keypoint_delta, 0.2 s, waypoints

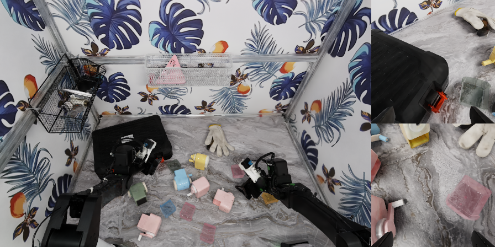R 247 792 389, -49 72 49, 72 2 69, 82. L -148 755 493, 47 48 75, 81 11 -58, 78. Camera 872, 0 74 67, 100 0 0

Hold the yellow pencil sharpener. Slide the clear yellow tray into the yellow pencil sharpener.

R531505465511502533540498510 L509500514511507465541508484
